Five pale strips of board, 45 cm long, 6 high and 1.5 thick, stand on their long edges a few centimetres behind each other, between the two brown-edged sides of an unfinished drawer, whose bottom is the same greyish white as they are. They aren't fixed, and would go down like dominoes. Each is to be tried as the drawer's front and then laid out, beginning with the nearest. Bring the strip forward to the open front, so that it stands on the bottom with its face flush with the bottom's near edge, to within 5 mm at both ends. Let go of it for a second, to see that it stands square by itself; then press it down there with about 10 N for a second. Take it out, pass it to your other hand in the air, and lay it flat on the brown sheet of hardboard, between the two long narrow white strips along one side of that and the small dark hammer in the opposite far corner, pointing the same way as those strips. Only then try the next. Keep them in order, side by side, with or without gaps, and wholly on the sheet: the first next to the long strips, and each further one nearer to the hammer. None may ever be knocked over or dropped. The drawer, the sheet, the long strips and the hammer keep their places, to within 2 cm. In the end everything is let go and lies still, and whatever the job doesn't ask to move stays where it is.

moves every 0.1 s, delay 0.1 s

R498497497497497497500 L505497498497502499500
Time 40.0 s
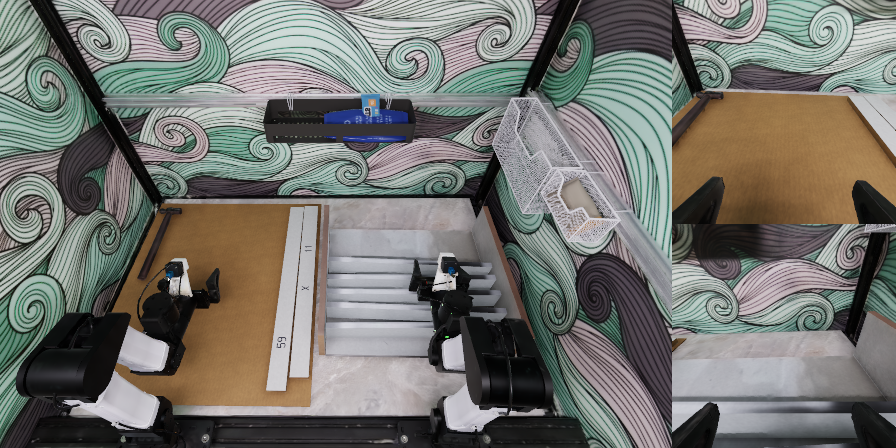C550 R562687379505508600600502495093 L408692376504516599600497497093

R496494494494494494500 L510495497493504498500
R490486487487485487494 L523487493485509495500
R486484482480479481494 L535483491477513492500
R481490479473473476483 L546487487468517490500
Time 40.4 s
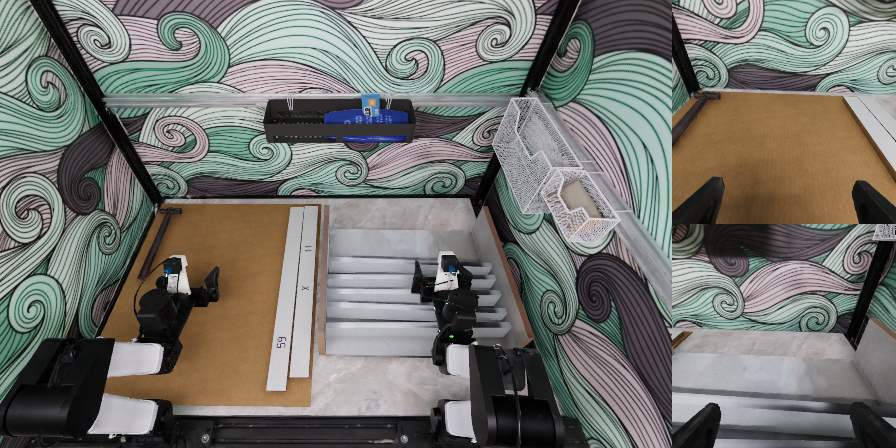C550 R561679376498512599600491503088 L412683375509519598599494492093

R475505475465469473486 L549502480459519490500
R473525469458467472480 L549516474452519490500
R472531463456466472486 L549518468450520491500
R473528458458466472482 L549510466452520490500
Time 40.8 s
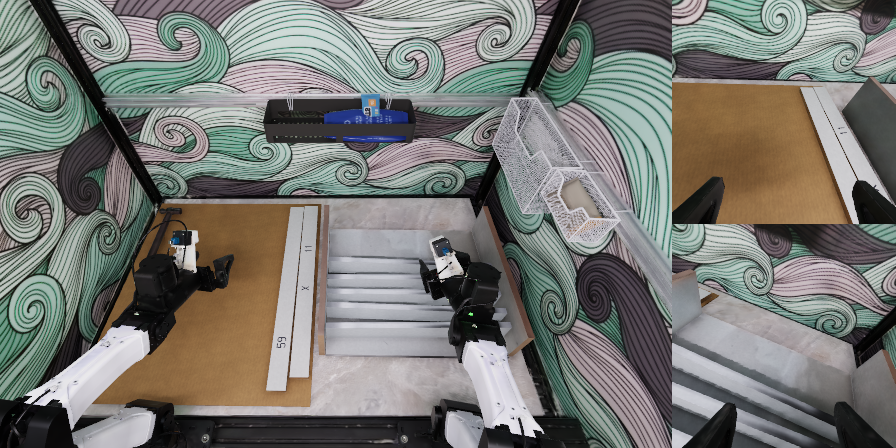C550 R556674372480540589589469534062 L427674374530544584595479477093

R474525455461466472489 L550504465454520490500
R476529453461466472487 L549501463455520490500
R477529451462465471492 L549496462457520489500
R481529452464466470490 L549490461458520489500
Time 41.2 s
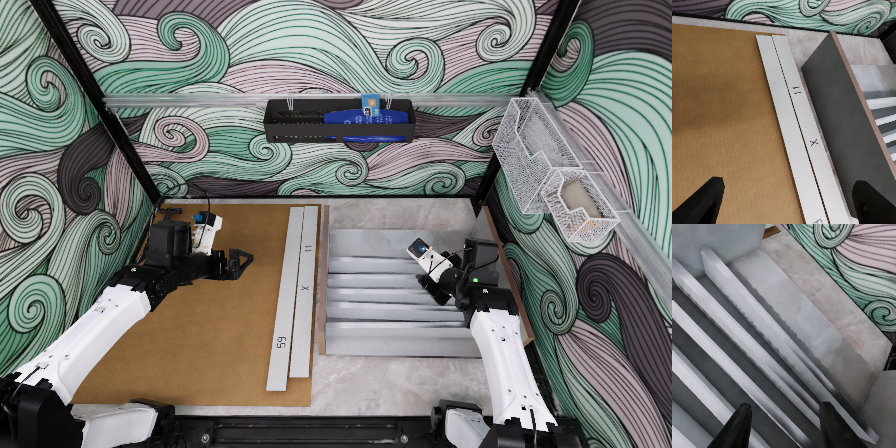C550 R549678363472573562562465570044 L442670371550567555587460470093

R485529452466468470494 L549486461458520489500
R489533452467469470500 L549483460459520489500
R492535454467469469500 L547481459459519489500
R496538460471473472500 L542482459461518490500
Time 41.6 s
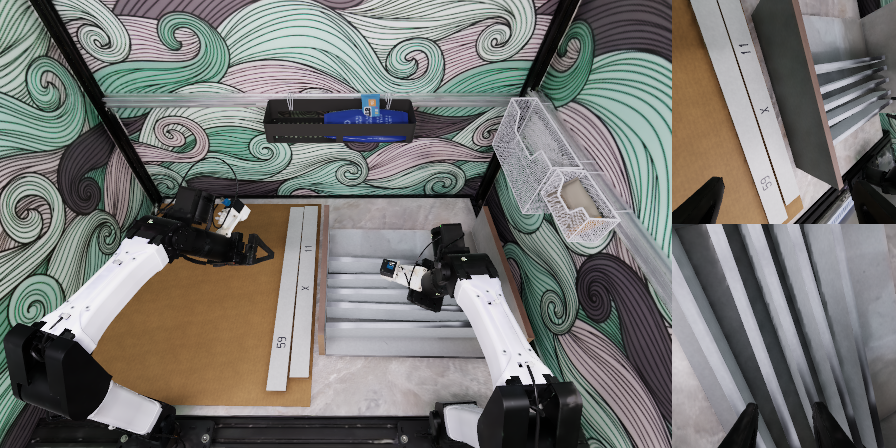C550 R542689352482595526525479594039 L457664366564574519576442471093

R499538466476477476500 L538481461463517490500
R504528474484485483500 L527485465470513492500
R505520480489491489500 L519488469477510494500
R506511485492495493500 L509492473484507496500
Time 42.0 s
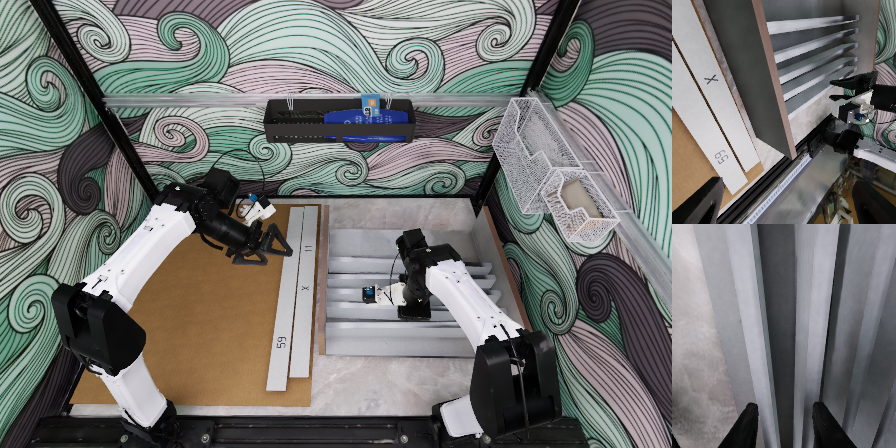C550 R541699346497600508504492600039 L467660362571570492568430479093

R504506488494497495500 L505492480490505497500
R503503489494498497500 L504495485493504498500
R502502489495498498500 L504496489495503498500
R502502489495498498500 L504497491496503498500
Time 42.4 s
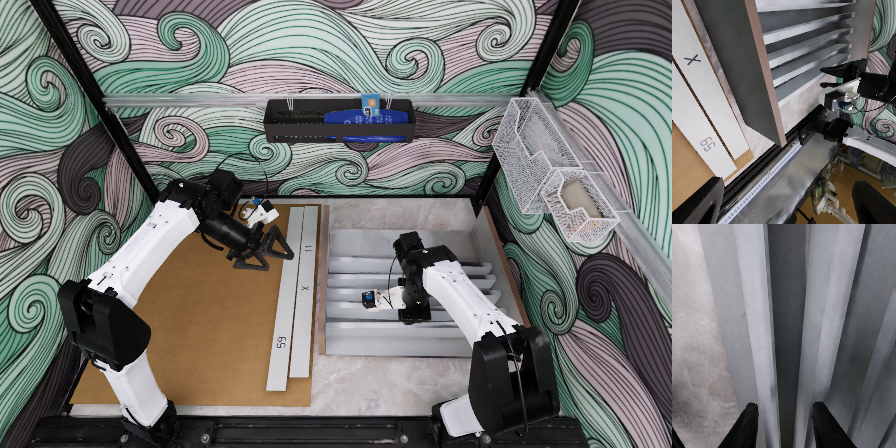C550 R541700346499600508503492600039 L468659359571569487567428482093

R502502489495498498500 L504497491496503498500
R502502489495499498500 L503498493497502499500
R501502491495499499500 L502498495
R501502494497500499500 L501499498
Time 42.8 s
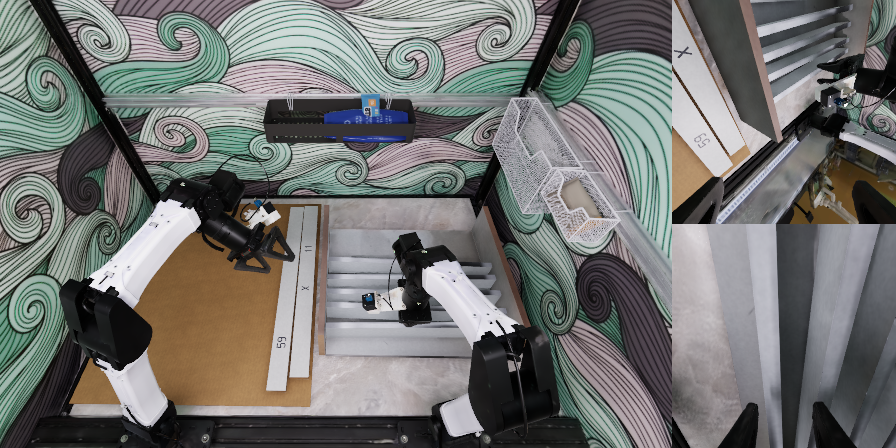C550 R542700344500600504501495600039 L469659357572568483566427482093

R500501497
R500500499
hold
hold
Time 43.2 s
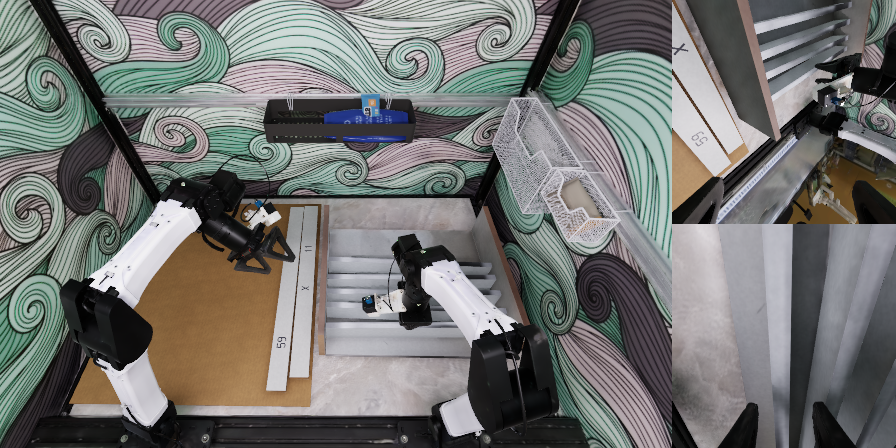C550 R542701343501600503501497600039 L469658357572568483565426483093

hold
R500503500
R500508499500500500500
R500513499
R499516502
R498519505
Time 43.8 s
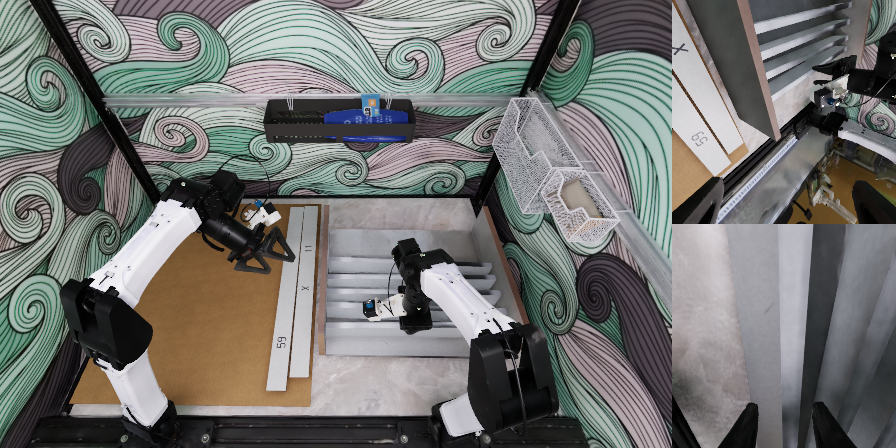C550 R543704340502600500501500600039 L469658357572568483565426483093

R498521507503499501500
R497518509503499501500
R497514510503499501500
R497507510504499501500
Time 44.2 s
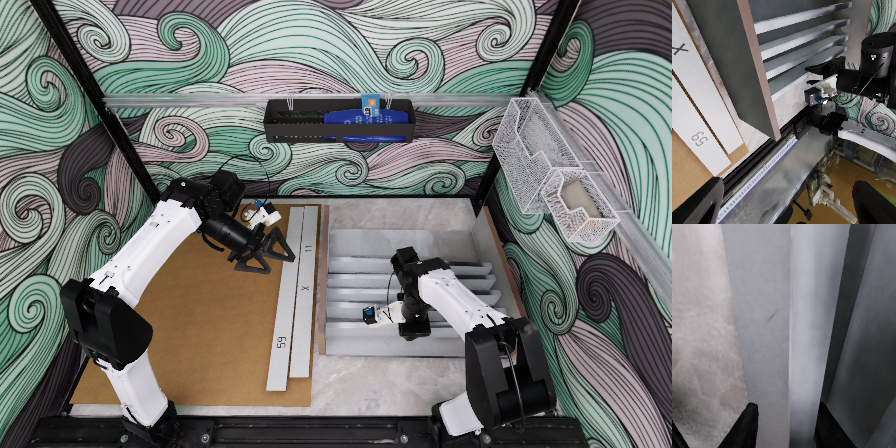C550 R543710340502600499501501600039 L469658357572568483565426483093

R497503509504499501500
R498501507503499501500
R498501506
R498501505
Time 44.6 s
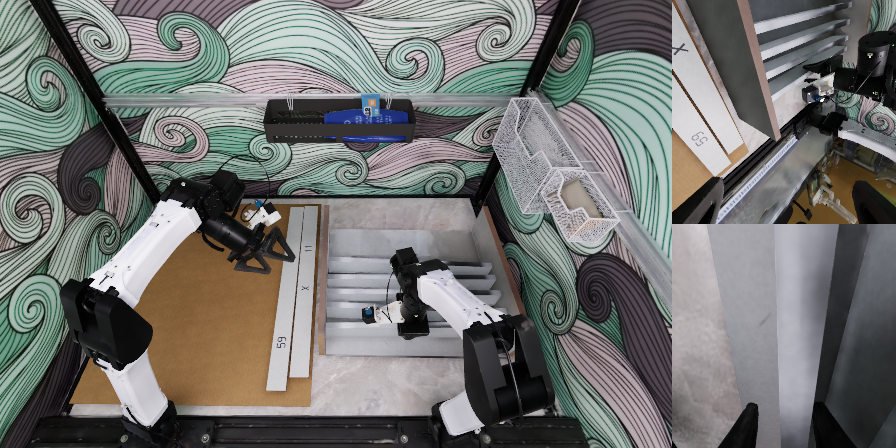C550 R542711341501600501501499600039 L469658357572568483565426483093

R499500505
R499500504
R499500502
R499500501500500500461
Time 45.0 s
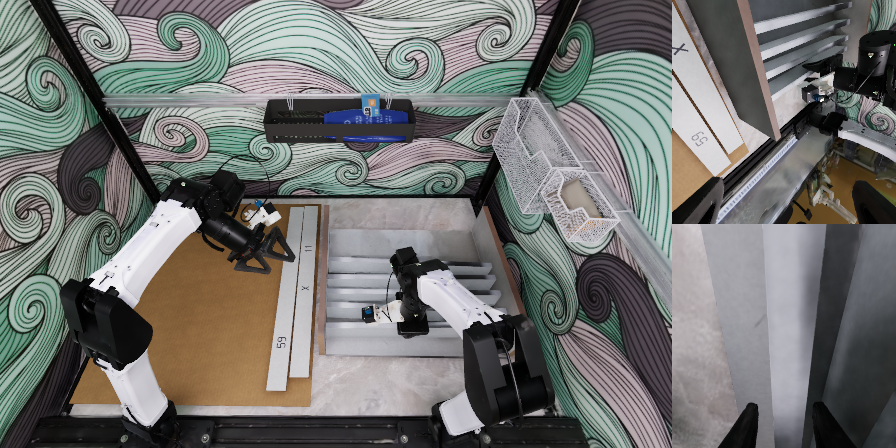C550 R542711342501600502500498600039 L469658357572568483565426483093

R500500501500500500461
R500500500500500500484
R500500500500500500486
R500500501500500500486
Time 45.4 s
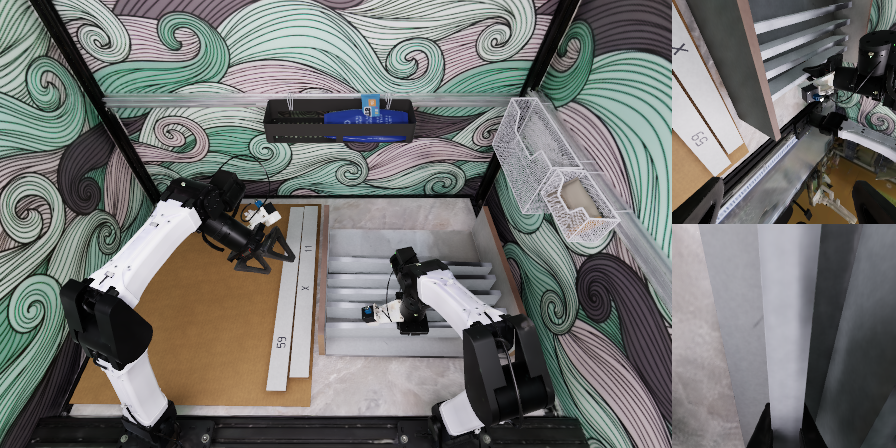C550 R542711342501600502500498600015 L469658357572568483565426483093

R500500500500500500486
R500493497
R500487493
R499487482500501500490
R499487471
R500492468501503500490
R502499470500504500490
R502502480500505500490
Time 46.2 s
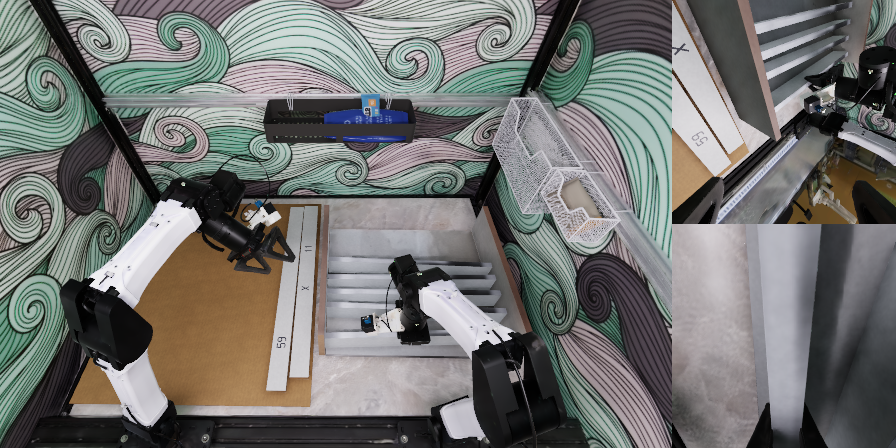C550 R541710334501600502499498600015 L469658357572568483565426483093

R501501489501504501490
R500498495502503501490
R500498496501503500490
R500498496501503500490
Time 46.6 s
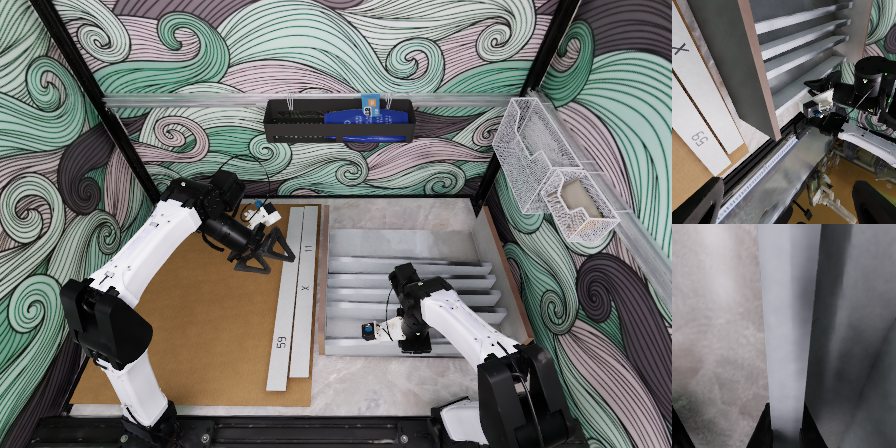C550 R542711332501600502500498600015 L469658357572568483565426483093

R500498496500503500490
R500498496500503500490
R501497497
R501498497
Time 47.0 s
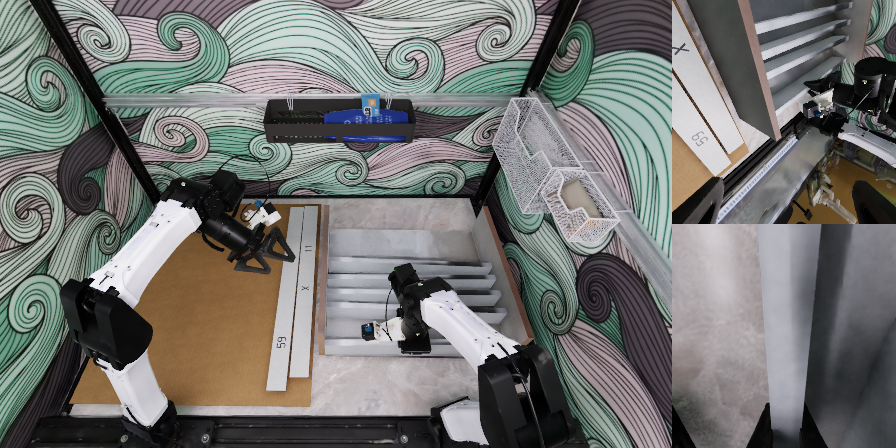C550 R541711331501600502500498600015 L469658357572568483565426483093

R501498498
R501498498
R501498499
R500498500
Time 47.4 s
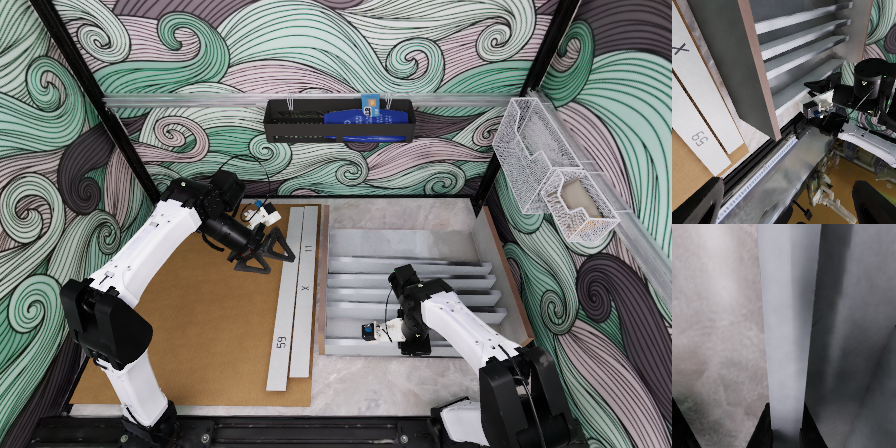C550 R542711330501600502503498600015 L469658357572568483565426483093

R500498501
R500498502
R500499502
R500499502
R500499502
R500499502
R500499502
R500499502
R500500503
R500500504
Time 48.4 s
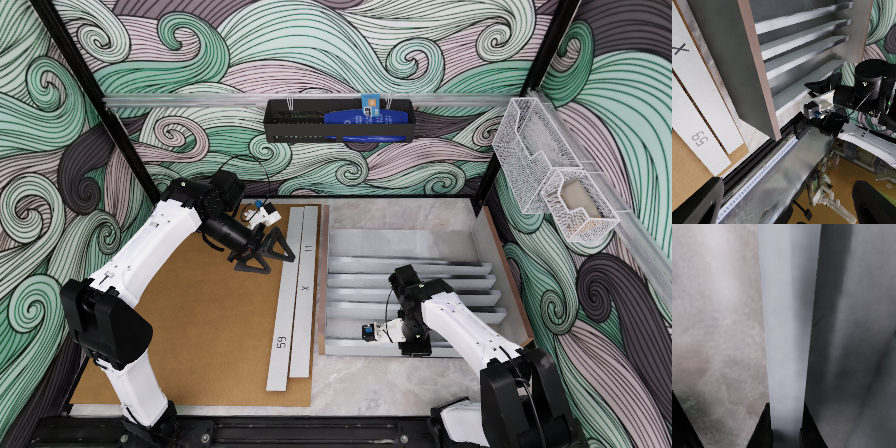C550 R542711330501600502502498600015 L469658357572568483565426483093

R500500503
R499500503
R499500503
R499500503
R500500503
R499500503
R499500503
R499500502
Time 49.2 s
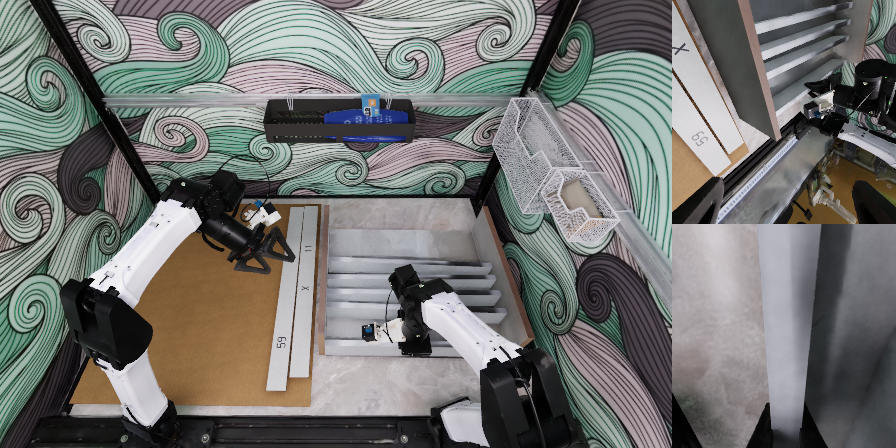C550 R542711330501600502502498600015 L469658357572568483565426483093

hold
hold
hold
hold
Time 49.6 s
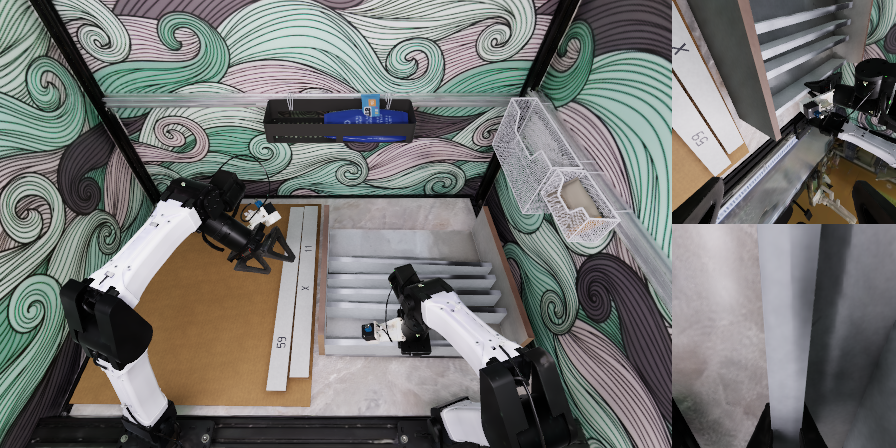C550 R542711331501600502502498600015 L469658357572568483565426483093

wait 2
R500501500
R500503500
R500503500500500500520
R501502499500500500520
R501502499500500500517
R500502498
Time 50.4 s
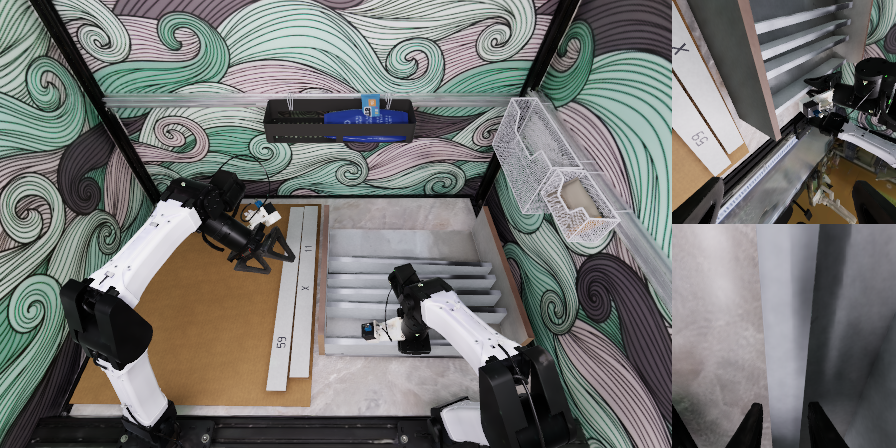C550 R542711331501600503502497600033 L469659357572568483565426483093

R500502498
R500502497
R500494497
R500486496
R500477496
R501471495
R502477493
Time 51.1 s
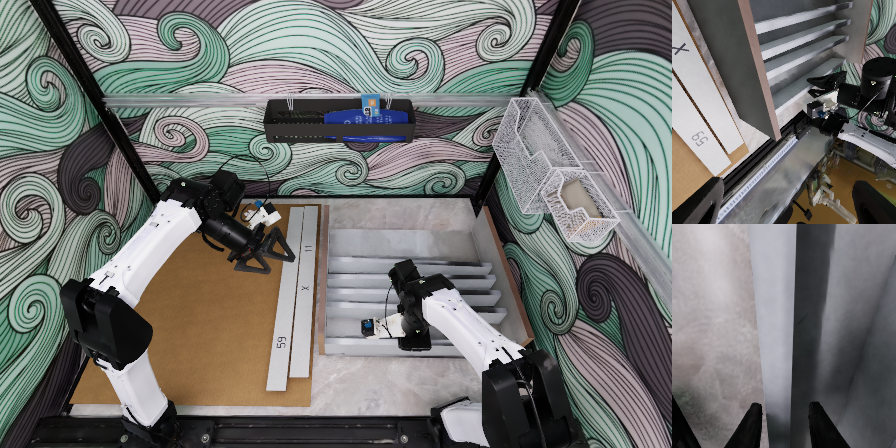C550 R541705333501600506502494600033 L469659357572568483565426483093

R503484490497500500500
R503492489496500500466
R502496490496500500466
R501497493497500500487
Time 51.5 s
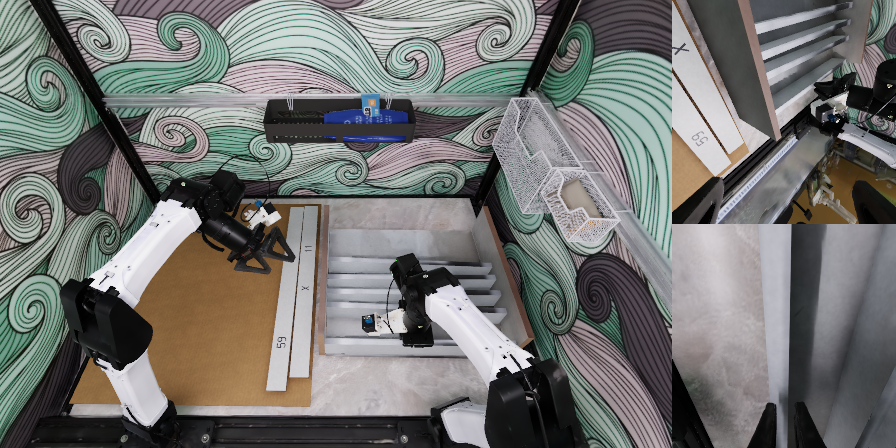C550 R541702332501600504502496600000 L469659357572568483565426483093

R500498494
R500498495
R500498495
R500502496
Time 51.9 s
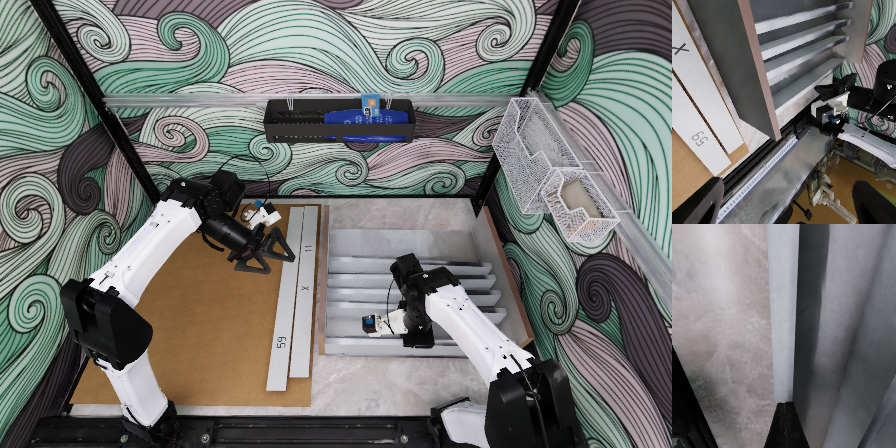C550 R542702331502600503502497600000 L469659357572568483565426483093

R499507498
R499511498
R499515498
R499518498
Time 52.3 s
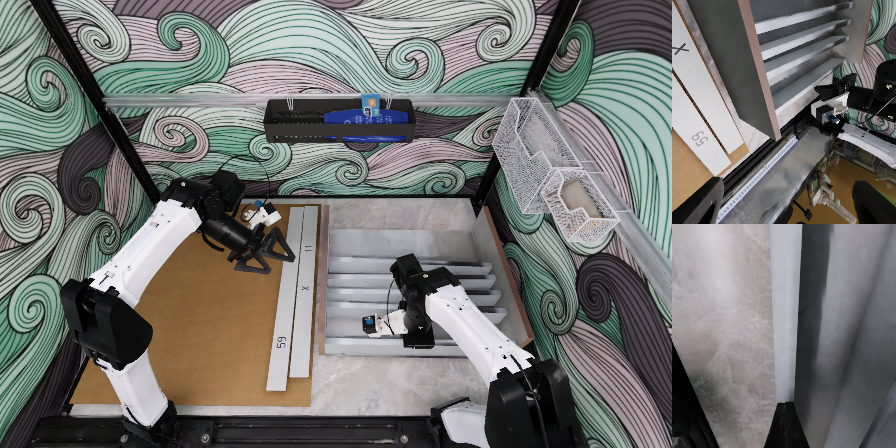C550 R542703331502600503502497600000 L469659357572568483565426483093

R499518498
R499517499
R499516499
R499512499
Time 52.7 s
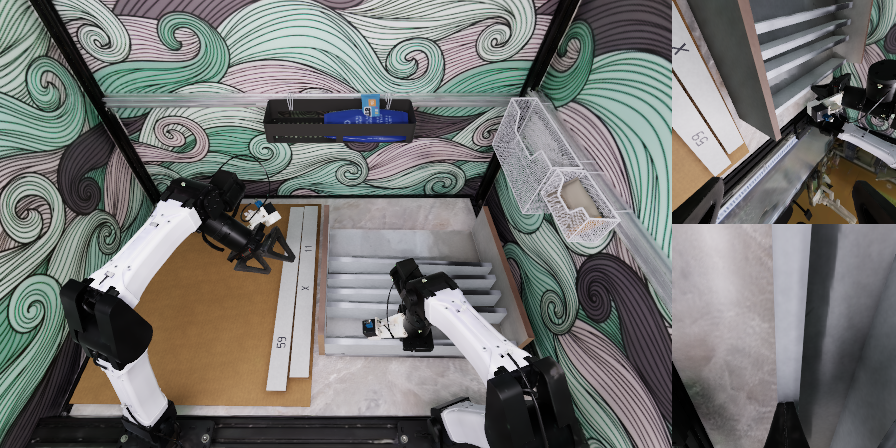C550 R542706331501600503502497600000 L469659357572568483565426483093

R499510499
R499510499
R499510499
R499510499
R499510498
R499510498
R499510498
R499510498
R499511498
R499511498
R499511498
R499511497
R499513497
R499514497
R499514497
R500514497
R500514497
R499513497
R499513497
R499512497
R499512497
R499512497
R500512497
R500511497
R499511497
R499511497
R500500500500500500500
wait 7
R499495502
R499491503500500501500
R498489503
R499489502
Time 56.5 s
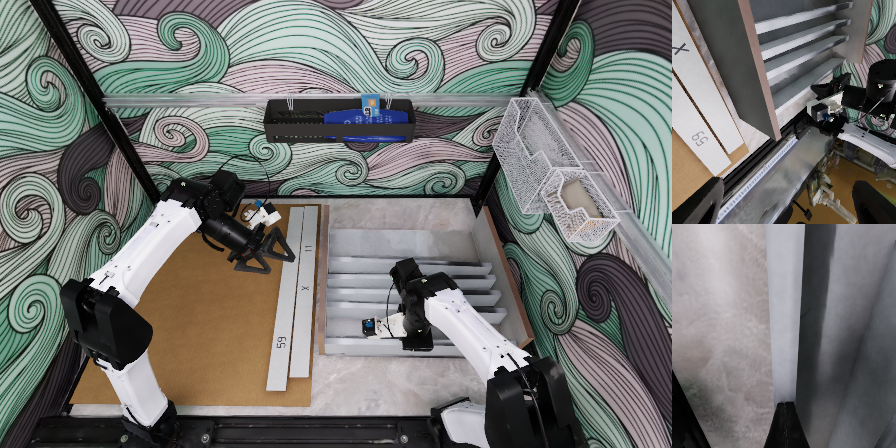C550 R541704333501600506502494600000 L469659357572568483565426483093

R500494497497500500536
R501497495497500500536
R502498495496500500523
R502498495497500500500
